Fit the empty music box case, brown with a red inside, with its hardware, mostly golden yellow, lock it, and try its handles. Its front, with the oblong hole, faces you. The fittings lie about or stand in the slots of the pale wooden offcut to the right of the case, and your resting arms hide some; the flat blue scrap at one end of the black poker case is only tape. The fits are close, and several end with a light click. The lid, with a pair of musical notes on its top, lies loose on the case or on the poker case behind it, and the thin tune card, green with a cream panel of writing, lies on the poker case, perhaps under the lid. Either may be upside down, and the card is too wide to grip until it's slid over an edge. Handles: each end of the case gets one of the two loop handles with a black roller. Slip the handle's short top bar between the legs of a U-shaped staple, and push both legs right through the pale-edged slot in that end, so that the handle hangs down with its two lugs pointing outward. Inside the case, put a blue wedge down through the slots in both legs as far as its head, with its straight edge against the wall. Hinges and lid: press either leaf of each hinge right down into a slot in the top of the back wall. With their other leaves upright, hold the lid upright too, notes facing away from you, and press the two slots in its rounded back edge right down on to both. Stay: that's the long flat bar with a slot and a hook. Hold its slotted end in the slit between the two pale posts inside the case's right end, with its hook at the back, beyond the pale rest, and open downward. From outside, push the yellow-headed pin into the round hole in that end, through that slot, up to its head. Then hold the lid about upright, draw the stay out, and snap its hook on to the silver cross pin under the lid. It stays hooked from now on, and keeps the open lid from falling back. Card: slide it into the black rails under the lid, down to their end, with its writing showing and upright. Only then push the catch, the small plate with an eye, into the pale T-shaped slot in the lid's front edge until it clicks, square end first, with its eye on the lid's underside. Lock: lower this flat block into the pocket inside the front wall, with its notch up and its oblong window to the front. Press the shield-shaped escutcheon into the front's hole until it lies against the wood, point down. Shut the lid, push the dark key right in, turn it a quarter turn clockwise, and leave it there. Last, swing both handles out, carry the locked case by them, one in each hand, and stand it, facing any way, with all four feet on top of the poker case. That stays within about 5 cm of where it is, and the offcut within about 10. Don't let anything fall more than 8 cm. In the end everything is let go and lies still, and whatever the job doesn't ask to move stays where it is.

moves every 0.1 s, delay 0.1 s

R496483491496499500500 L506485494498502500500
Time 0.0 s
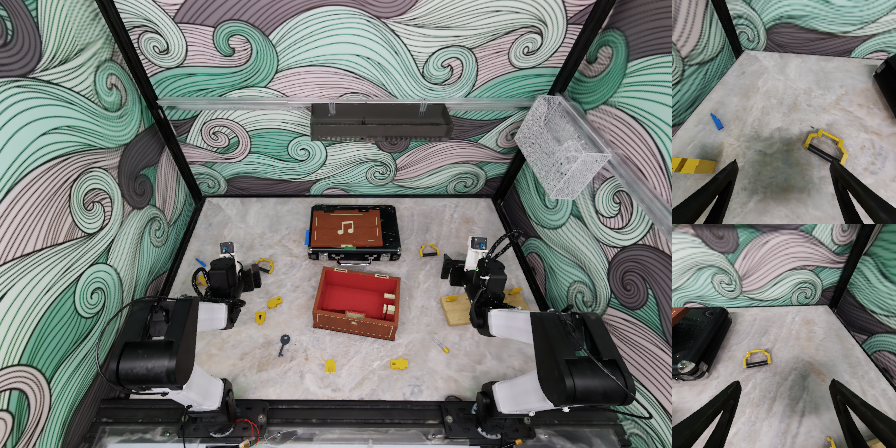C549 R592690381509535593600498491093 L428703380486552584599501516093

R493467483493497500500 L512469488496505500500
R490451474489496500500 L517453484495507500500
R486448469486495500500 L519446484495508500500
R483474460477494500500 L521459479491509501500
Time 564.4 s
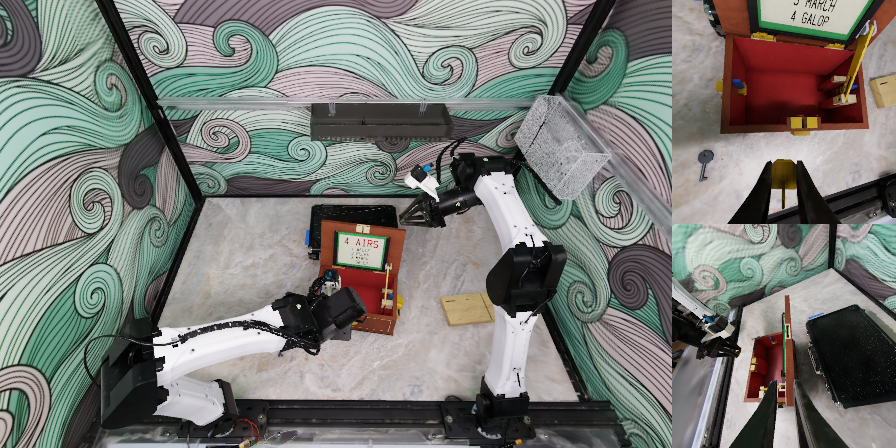C549 R541651381412548497515534593019 L502683334523583551597483483025

L519443556525505497490
L520443558524504498490
L521446559524503499490
L521447560525502499490
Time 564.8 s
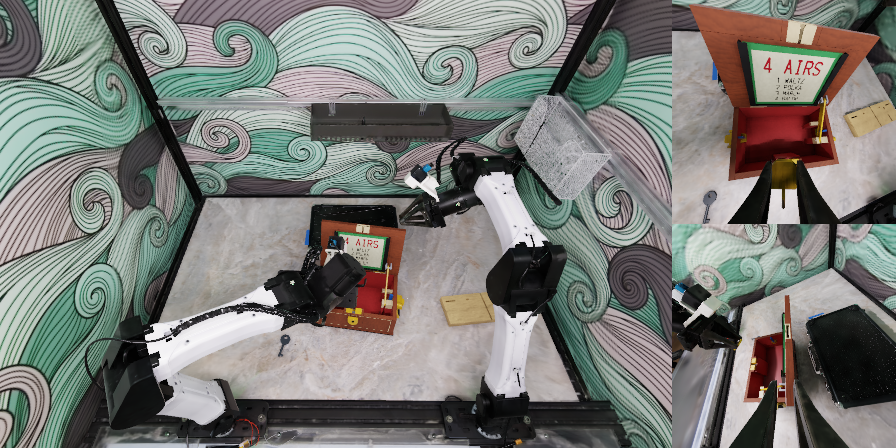C549 R541651381412548497515534593019 L507667349529570565596482476025

L521448561526501499490
L521447562527500499490
L522447564529498499490
L522447564530496499490
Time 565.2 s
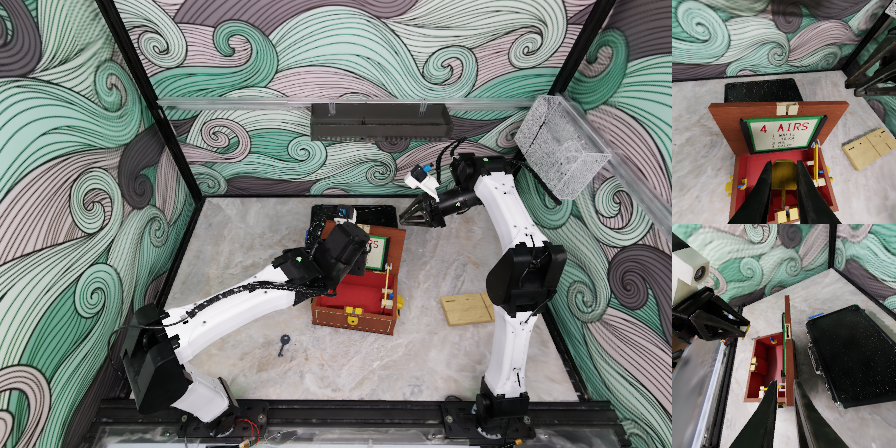C549 R541651381412548497515534593019 L512654366530556577595487473025

L520455559531494500490
L516462553531492500490
L510470538525493499490
L508476529523493498490
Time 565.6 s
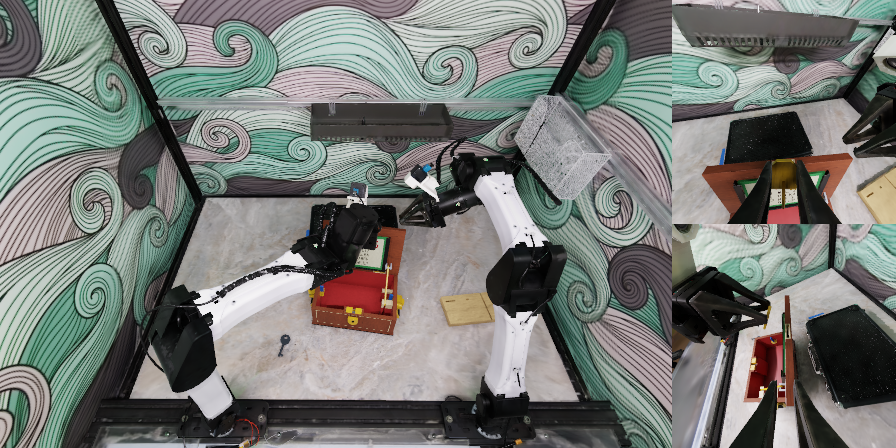C549 R541651381412548497515534593019 L518647381526537589596495474025

L507481523523492498490
L506491517521492498490
L505506512518492500490
L503510506513494500490
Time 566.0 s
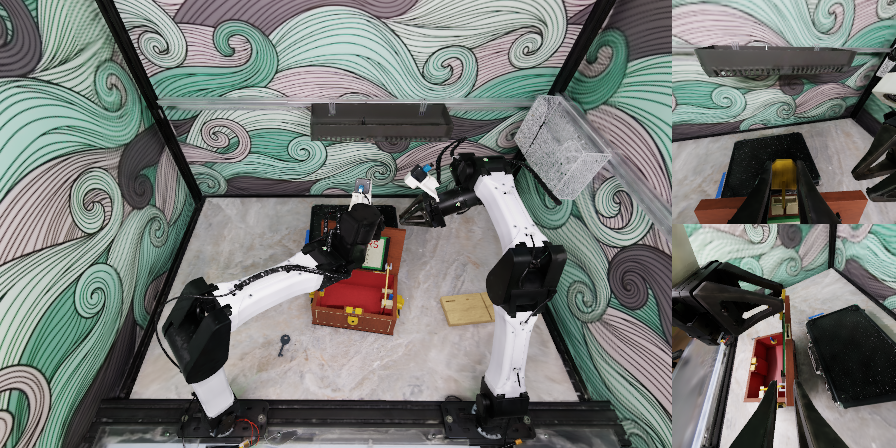C549 R541651381412548497515534593019 L519644388520521596598499480025

L504507500510496499490
L504502496508498497490
L504501496507499497490
L504503496505499498490
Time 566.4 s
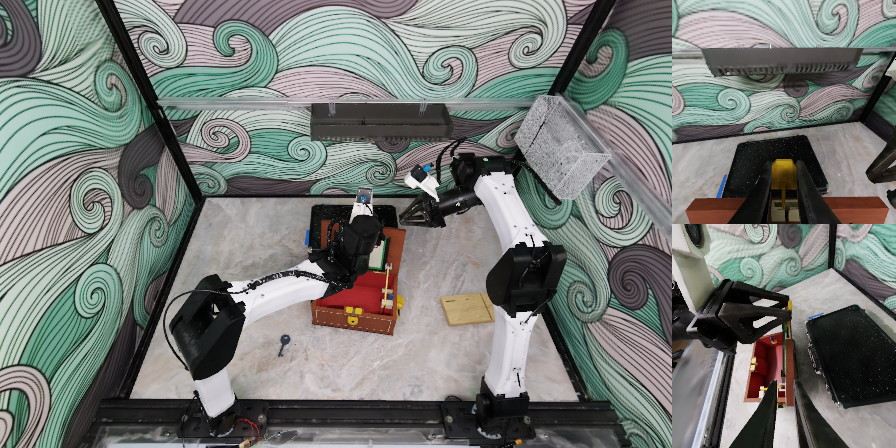C549 R541651381412548497515534593019 L519647388516516597599501483025

L504504496504499498490
L504505496504499498490
L504508495504500499490
L504506497503500499490
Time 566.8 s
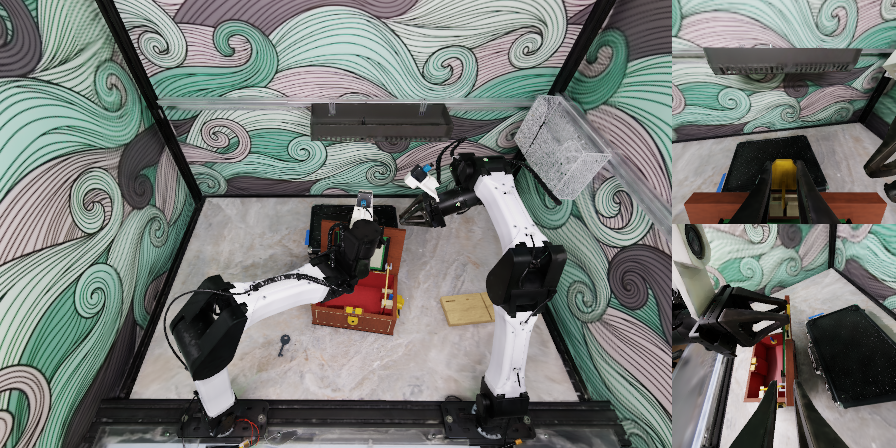C549 R541651381412548497515534593019 L519649387516514598599500484025

L504503498503500499490
L504500499504500499490
L504500499504500499490
L504500499504500499490
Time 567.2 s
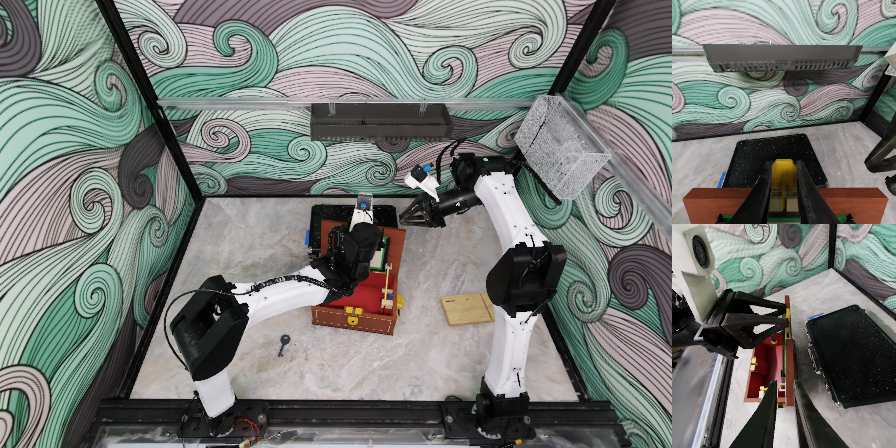C549 R541651381412548497515534593019 L519650386516514598599500484025

L504502499503500499490
L503502499
L502502500
hold
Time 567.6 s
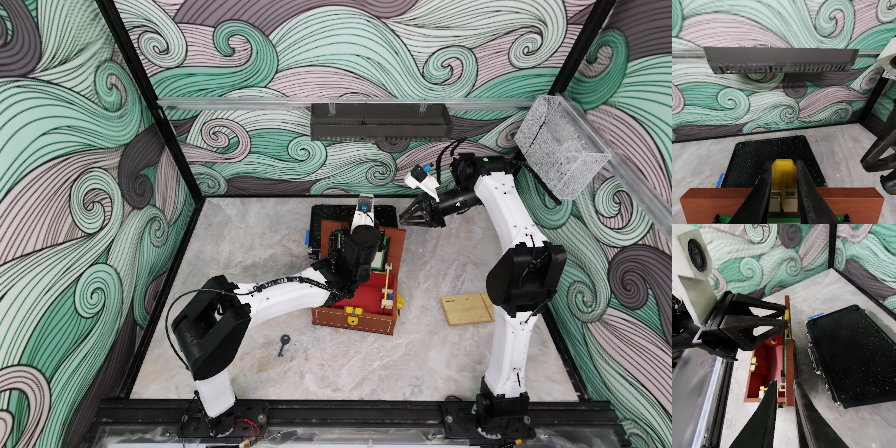C549 R541651381412548497515534593019 L520650386516512598599500484025

hold
hold
hold
hold
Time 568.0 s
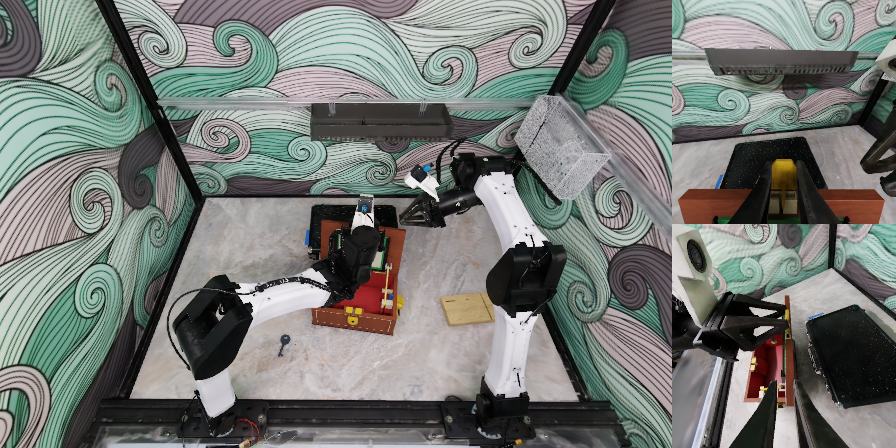C549 R541651381412548497515534593019 L520649386516511598599499484025

hold
L498503501
L496505502
L496505503
L498505501
L501504499
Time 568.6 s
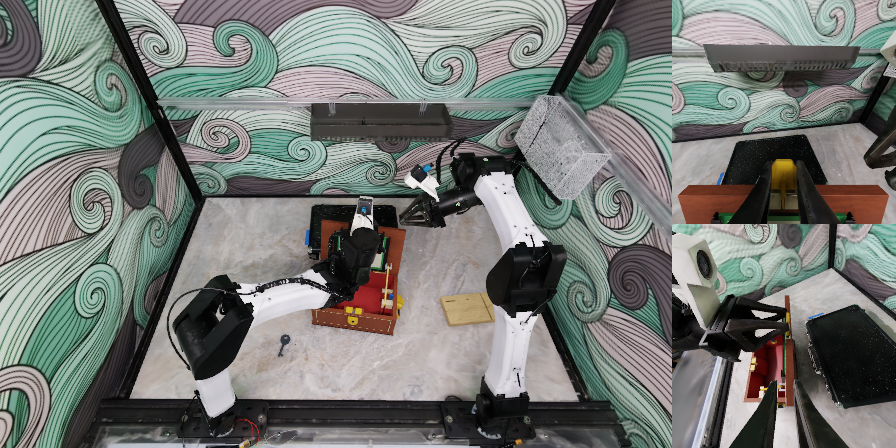C549 R541651381412548497515534593019 L520651386516512598599500484025

L501503499
hold
hold
hold
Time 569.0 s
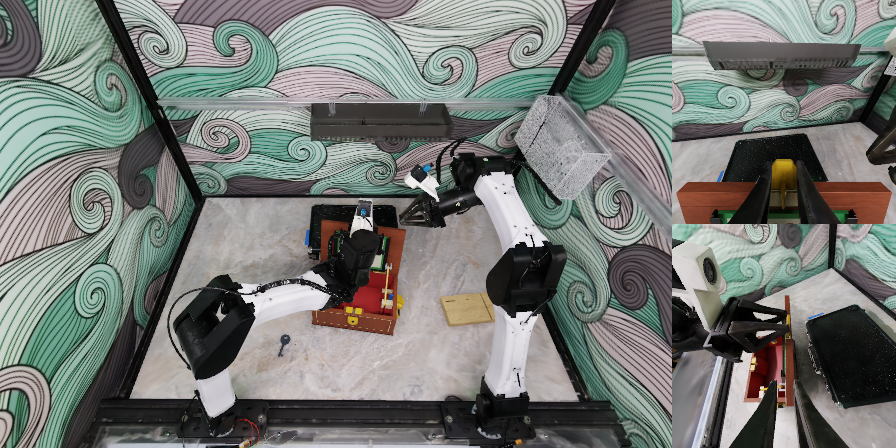C549 R541651381412548497515534593019 L520652386516511598599500484025

hold
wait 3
L501502500
L500503499
L500504499
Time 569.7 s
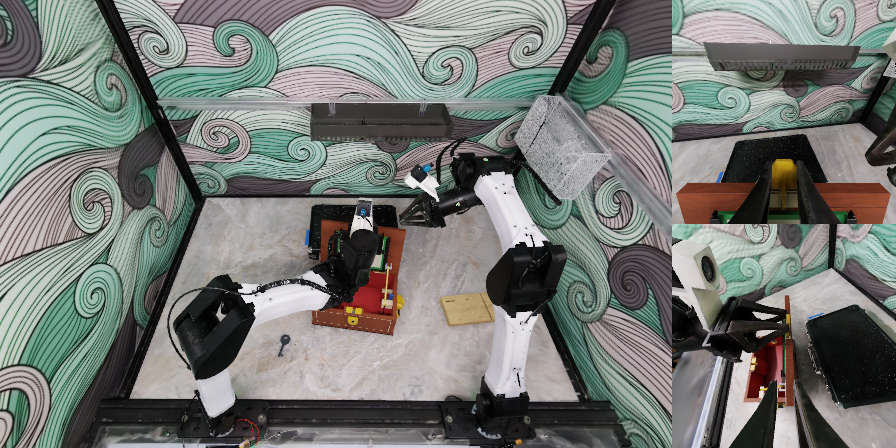C549 R541651381412548497515534593019 L520652386516511598599500484025

L500505499
L500505499
L500506499
L500505499
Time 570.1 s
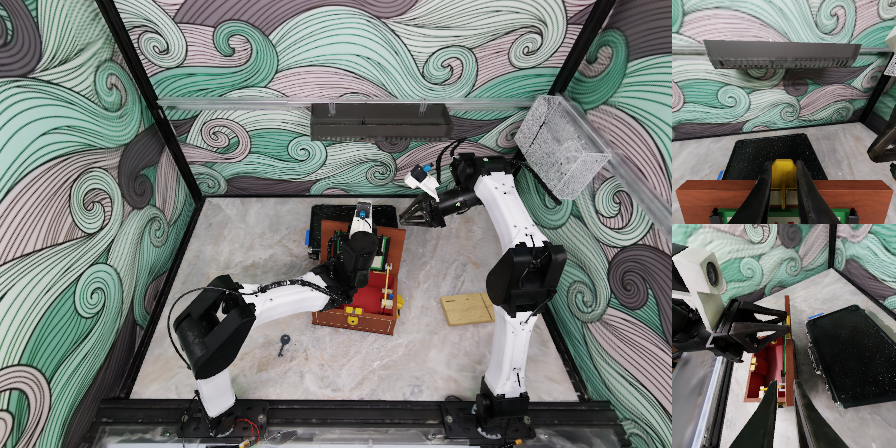C549 R541651381412548497515534593019 L519653385516511598599500484025

L500505499
L500505500
L499504500
L499504500
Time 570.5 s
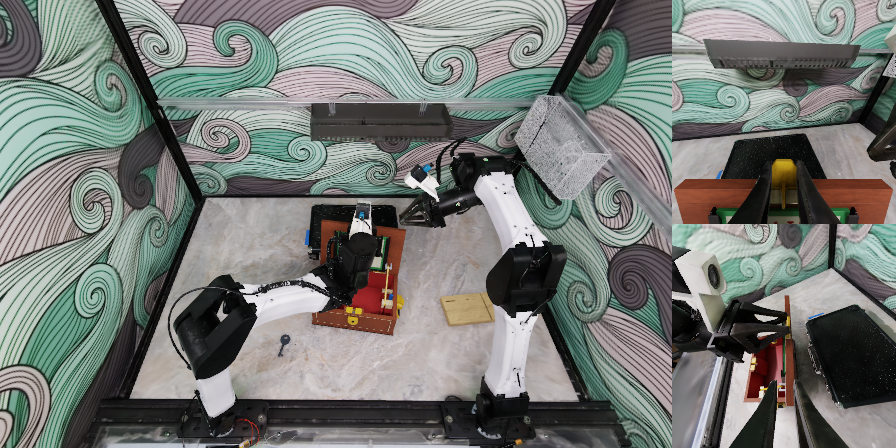C549 R541651381412548497515534593019 L519654385516510598599499484025

L500504500
L500504500
L499503500
L499503500
L499502500
L499502500
L499502500
L500502500
L500502500
L499502500
L499502500
L500502500
L500502500
L500504499501499501490
L499505498502499500490
L499506498503499500490
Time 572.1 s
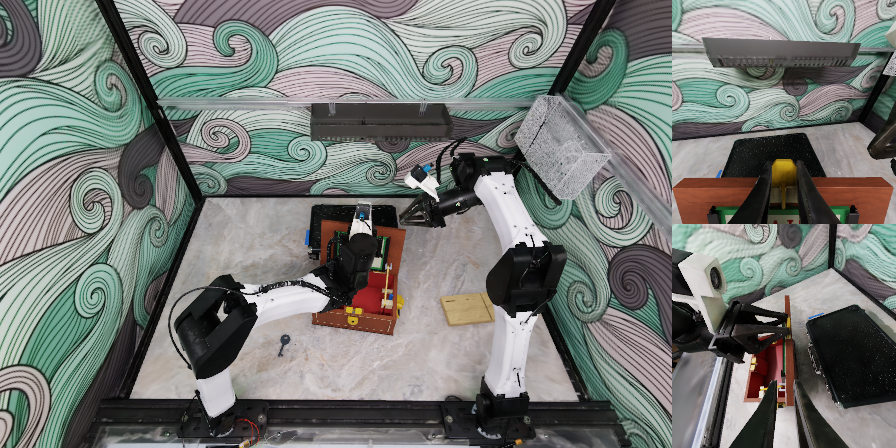C549 R541651381412548497515534593019 L519655385517511598599499483025

L499505498504500499490
L500499500504499499490
L500499500503499499490
hold
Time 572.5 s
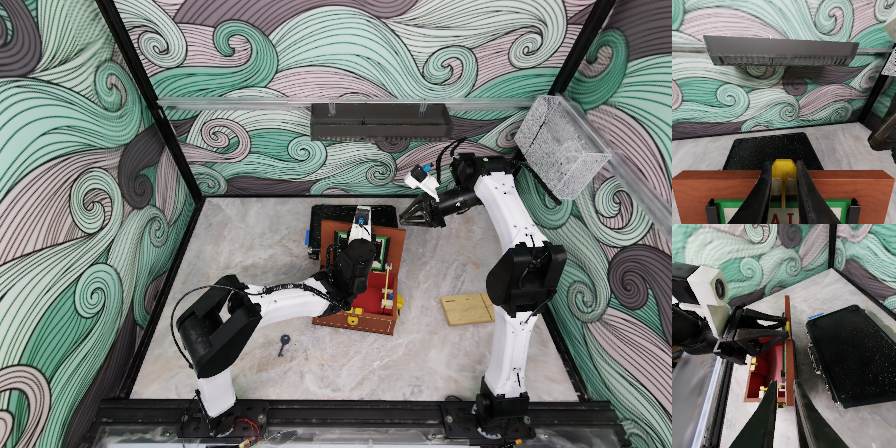C549 R541651381412548497515534593019 L519656384517508598599499483025

hold
hold
hold
hold
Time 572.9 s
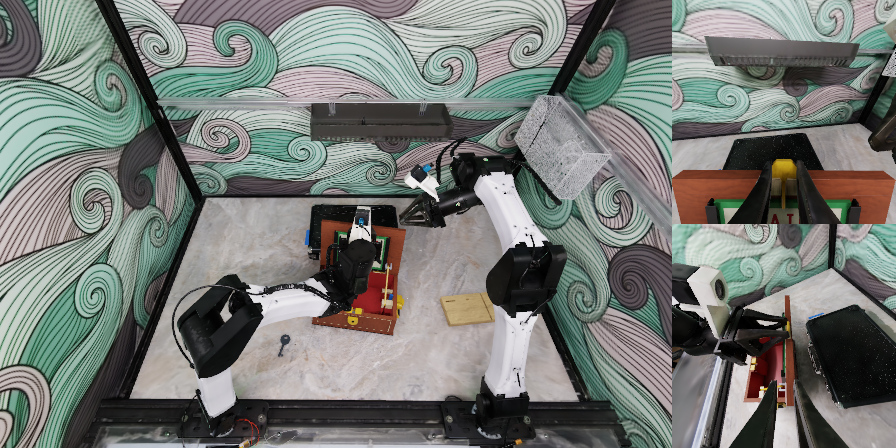C549 R541651381412548497515534593019 L519656384516508598599499484025

hold
hold
hold
hold
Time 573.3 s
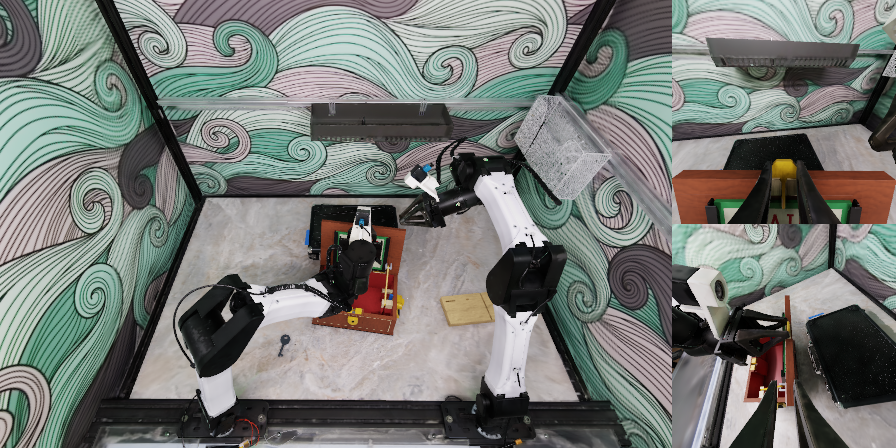C549 R541651381412548497515534593019 L519656384516507598599499484025

L500500500500500500514
L501501500500500500513
L501501500500500500512
hold
L499496502498500501500
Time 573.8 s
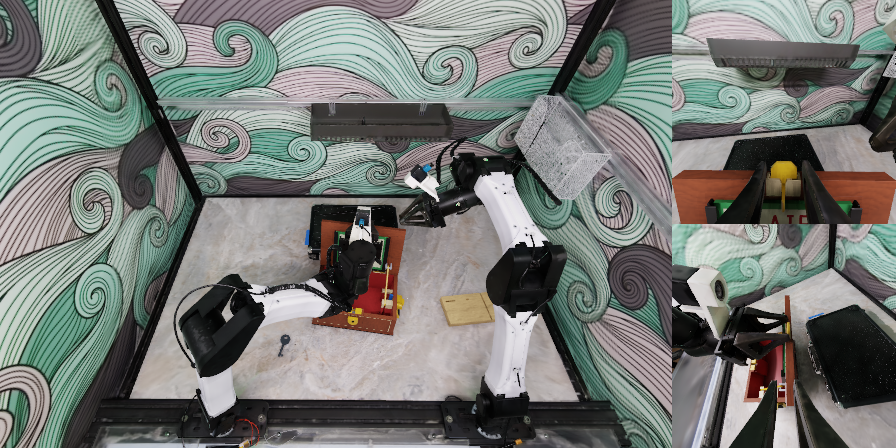C549 R541651381412548497515534593019 L519656384516507599599499484037

L497491503497500501500
L499490505491501502500
L501489505485501502500
L500488506481501502500
